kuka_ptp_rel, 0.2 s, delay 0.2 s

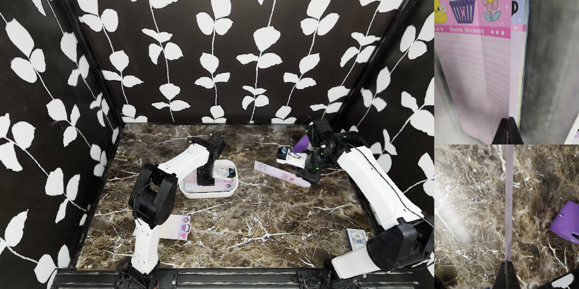R joints 14 87 88 -78 -5 -53, 296 -216 212, 20 15 -97, 91 -41 13, 0. L joints -29 116 92 -63 -6 58, 351 119 68, 8 5 -100, -100 -4 -8, 3. Camera -119 87 878, 64 -2 -77, -1 -100 2

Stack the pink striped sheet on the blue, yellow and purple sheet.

L: PTP_REL {A1 -0.06, A2 0.17, A3 -0.08, A4 0.05, A5 -0.02, A6 -0.04}
L: GRIP(0.0)
